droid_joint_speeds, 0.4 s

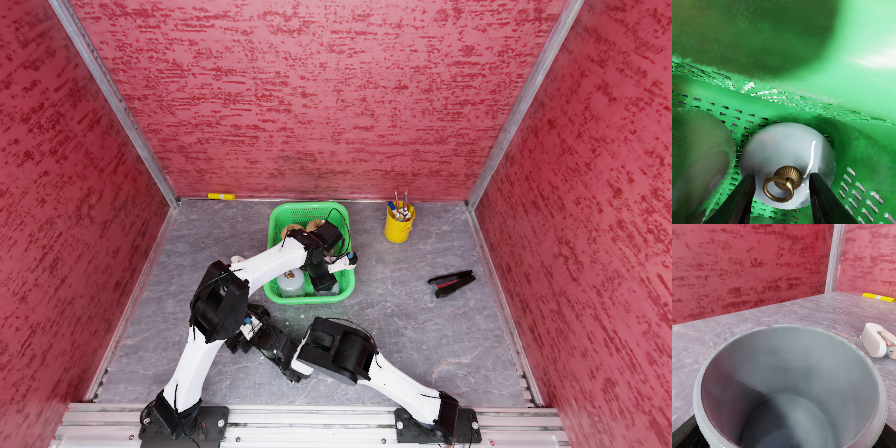R joints 68 146 71 71 13 2, 256 237 36, 56 82 -8, 83 -56 0, 88. L joints -39 132 110 -55 7 29, 372 -27 48, 8 -22 -97, -94 -35 0, 38. Camera -96 -51 923, 62 0 -78, 1 -100 1

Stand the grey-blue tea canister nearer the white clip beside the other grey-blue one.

[0.05, -0.41, -0.25, -0.35, 0.06, 0.06, 0.00, -0.06, 0.00, 0.21, -0.18, -0.06, -0.34, 0.57]
